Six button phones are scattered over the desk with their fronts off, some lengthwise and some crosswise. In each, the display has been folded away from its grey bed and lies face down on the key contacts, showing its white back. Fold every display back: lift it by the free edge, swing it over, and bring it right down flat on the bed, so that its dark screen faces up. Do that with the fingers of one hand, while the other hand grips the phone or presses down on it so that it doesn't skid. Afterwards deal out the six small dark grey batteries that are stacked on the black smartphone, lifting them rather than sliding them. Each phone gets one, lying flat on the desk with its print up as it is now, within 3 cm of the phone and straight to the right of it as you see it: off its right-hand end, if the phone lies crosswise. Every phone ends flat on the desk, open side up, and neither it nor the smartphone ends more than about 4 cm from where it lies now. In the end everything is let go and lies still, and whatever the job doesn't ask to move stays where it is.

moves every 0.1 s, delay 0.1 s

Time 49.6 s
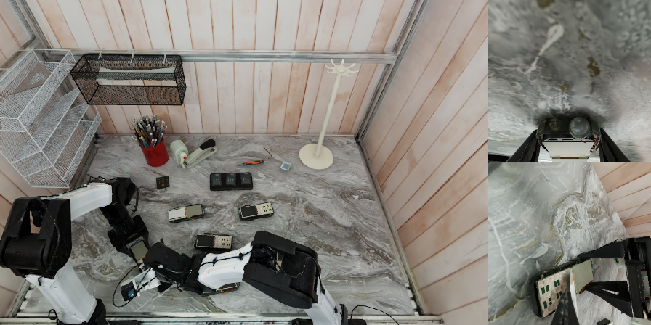C550 R430703323426560530471431566000 L419714340518595475580500560054

R484497519502495506500
R484505524503497503500
R482506528504500500500
R480508523504500500500
R481512517503500499500
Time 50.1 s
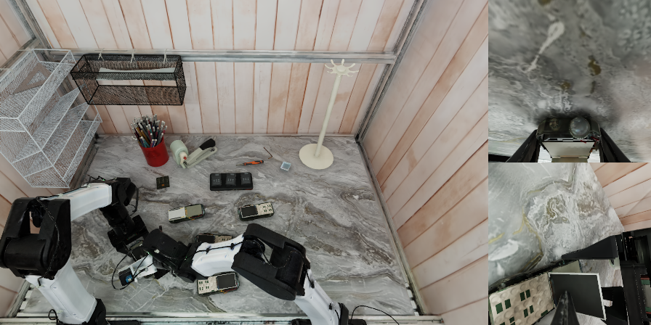C550 R425706333426559531472430566000 L419714339519595475580500560054

R490517508501500497500
R496519503498501496500
R501514500498500497500
R501510500
R500491495500499500500
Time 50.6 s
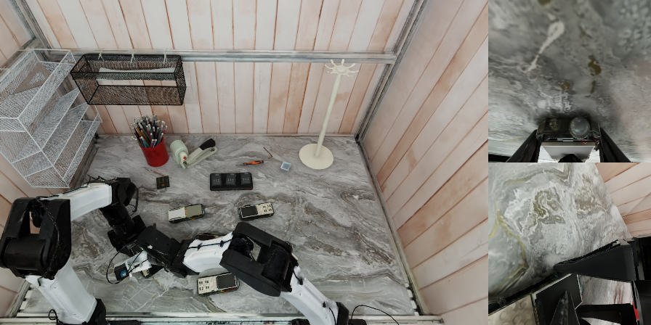C550 R420710336427560532472430566000 L419714339519595475580500560054

R497472490501498502500
R507472484500499501500
R517471478500499499500
R519466472501499502500
R518466470502499505500
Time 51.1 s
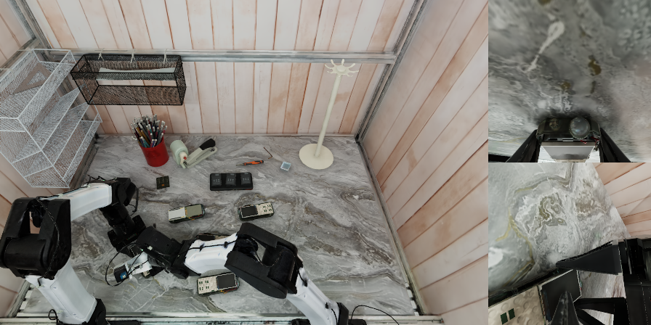C550 R423706333427561531471431566000 L419714339519595475580500560054

R512485485500500502500
R507503500499502498500
R503505507500503498500
R502505505
R502503503
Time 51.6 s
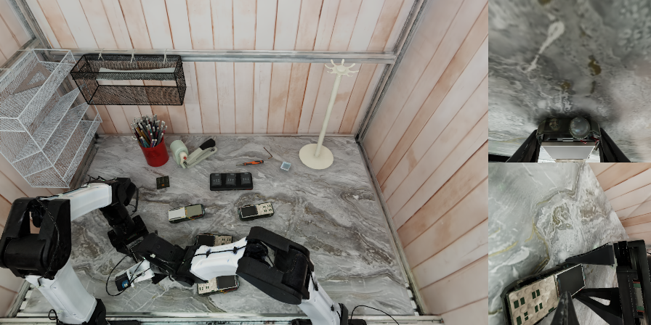C550 R426703328427562531470432567000 L419714339519595475580500560054

R501501502
hold
hold
R503493495500499501500 L500500501500500500528
R506486488500498502500 L500500501500500500528
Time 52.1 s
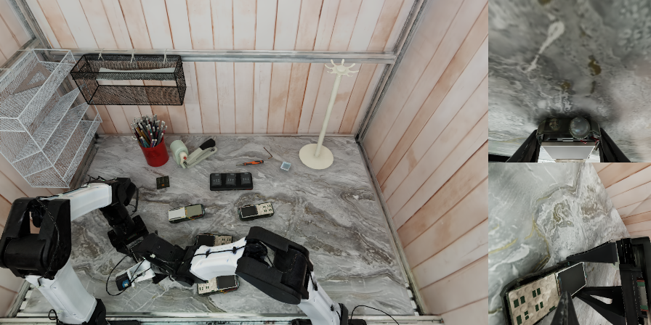C550 R426704328428562531470432567000 L419714339519595475580500560059

R505482487501498505500 L500488503503500501518
R505478490502499508500 L499476506506500501500
R503475489502499510500 L499466505506501501500
R503473489502499510500 L500458504506501501500
R509474499498498511500 L500459510510502499500
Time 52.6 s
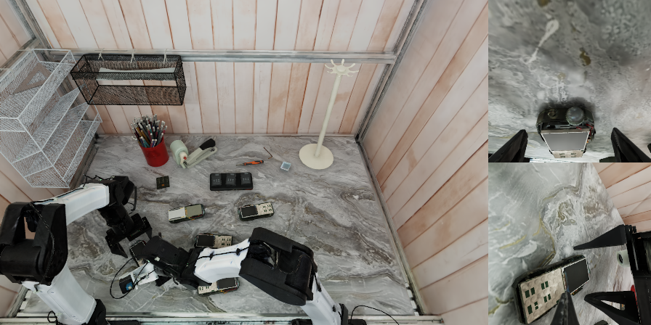C550 R429704326427561531471432567000 L419710341520596480580496560081

R513474509494496513500 L500462516514502497500
R521473530485496511520 L505473519520506493492
R526471548478495510520 L508481523525510490492
R534483557470494508540 L513487533534514487484
R538496554464491508540 L516490542540517485484
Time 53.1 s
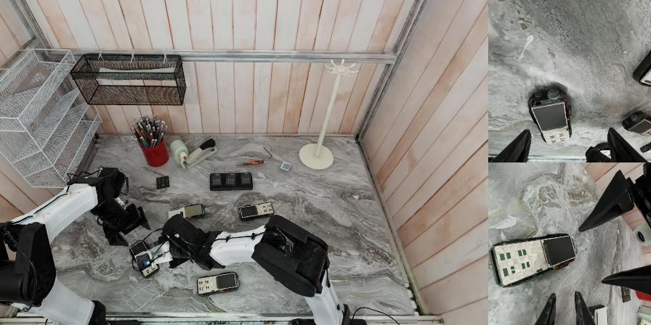C550 R438700340423559525478440577026 L421702345527596498581479554071

R539500547463488509540 L519490552546518484484
R540508541462485509530 L520487558550519483484
R536511529464485509517 L519494555546517484484
R531507521467485510505 L517499553542516485484
R521505504475486509500 L513494551533513489484
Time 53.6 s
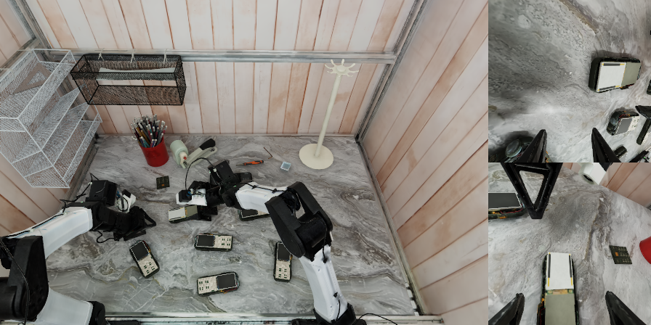C550 R456700372416554503484471594082 L427706355549582530579444524040

R512504492480486508500 L509487549526510492484
R506506485485491504500 L508482536518508495484
R502506487489495500500 L509483524512506497485
R502504488493497500500 L507485516509505498488
R501501491495498500500 L505488512507504499491
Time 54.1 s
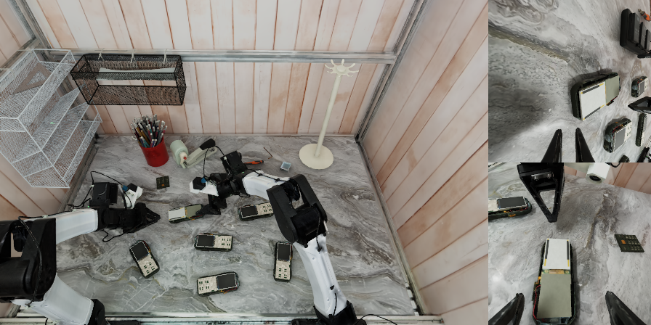C550 R461703376414549488480488597082 L431708364559571538575434507009

R500500491496498501500 L504489512506503499494
R500500491496498501500 L503489513506503500500
R500500491496497501500 L503490513506502500500
R500500491497497501500 L502489513506502500500
R500500492497497501500 L502490511506502500500
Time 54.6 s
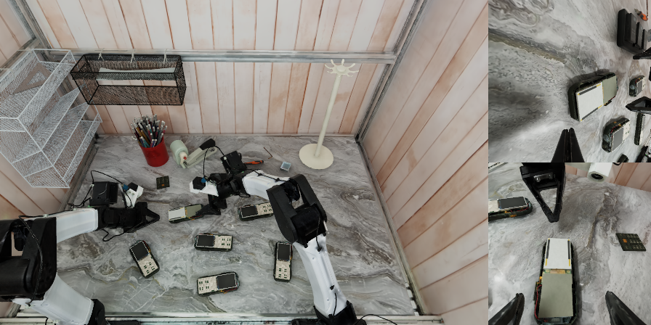C550 R461704376414550487480490597082 L431707365560570538574433506000

R500500494498498501500 L502494507504502500500
R500500495 L502497503
R500501497
R500502498
R500502498
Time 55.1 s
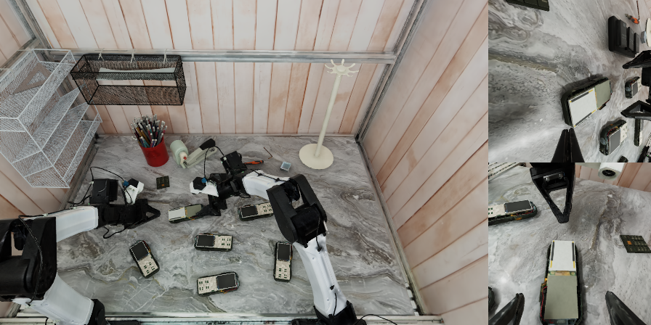C550 R461703374414548485478492597082 L432705367561569540574433501000

R500502498
R500502498
R500502499
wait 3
R499505500499500499500 L501503501497499499500
R499510499498500499500 L503507501494497498500
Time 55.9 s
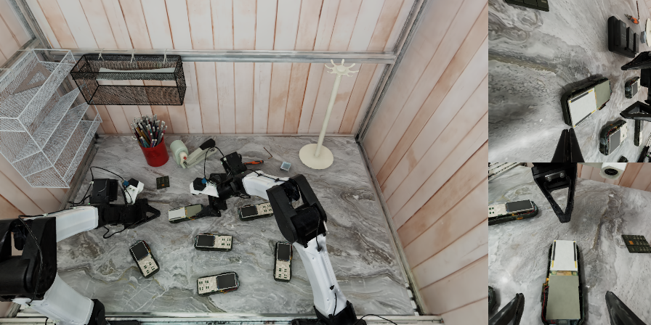C550 R461704374414548484478492597082 L432705367561569540574433501000

R500518500497500498500 L505513501492498498500
R500523501496500497500 L506518499490498497500
R500522502496500497500 L506518500489497497500
R499517503496500498500 L506516500489497497500
R498508505498500499492 L506511500493499498500
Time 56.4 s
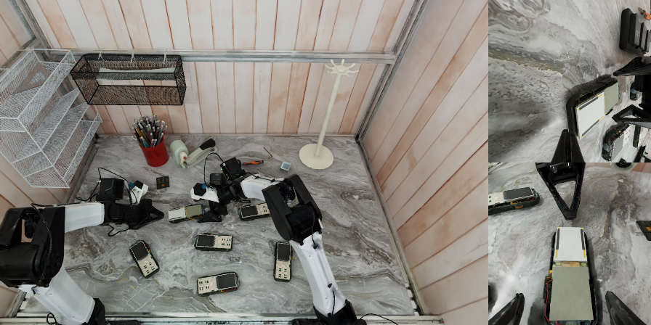C550 R462712372416550481477499597082 L434710368562571534573432508000

R497503506500500500492 L504508499496501500500
R498499505500500501492 L502505497497501500500
R498497505 L501503497
R498497504 L500503496
R498497505 L500503495
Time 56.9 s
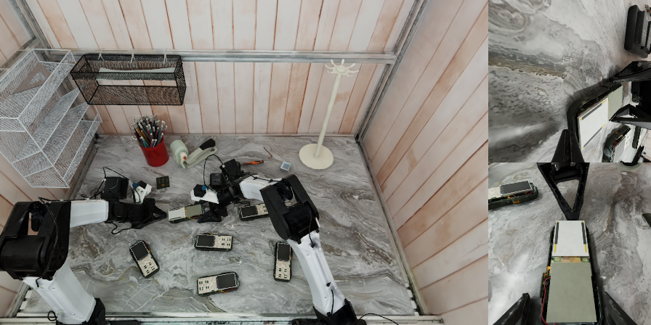C550 R461715372416551480477501597071 L435712369562571532573432509000

R498497505 L500504495
R498497505 L500503495
R499497504 L500503496
R500498502 L500502497
L500501498
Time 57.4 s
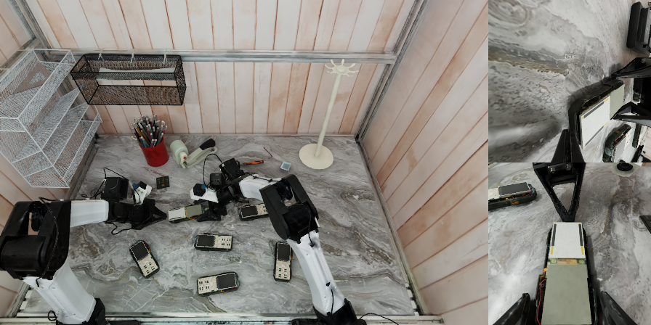C550 R461714373416550480477500597071 L435713368562572531573432510000

hold
hold
hold
R501500501501500500492 L503501500498499499500
R501500501501500500492 L506501501496498498500
R500500501500500500484 L508502502495498498500
